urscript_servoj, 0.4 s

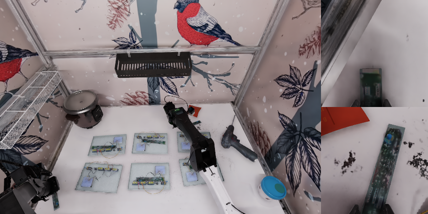R joints 22 165 160 -72 37 66, 568 -186 14, 39 -49 -78, -77 -64 1, 24. L joints 47 80 31 -17 8 15, 205 491 14, 36 22 -91, 51 -86 -1, 21. Camera -48 -31 807, 70 0 -71, 0 -100 -1
servoj([0.3837, 2.8844, 2.7932, -1.2507, 0.6434, 1.1580]) # right
rq_move(188) # right
servoj([0.8249, 1.3887, 0.5386, -0.3019, 0.1338, 0.2604]) # left
rq_move(196) # left

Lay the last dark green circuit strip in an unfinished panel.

servoj([0.3837, 2.9005, 2.8268, -1.2701, 0.6426, 1.1581]) # right
rq_move(254) # right
servoj([0.8193, 1.3929, 0.5618, -0.3399, 0.1311, 0.2565]) # left
rq_move(254) # left
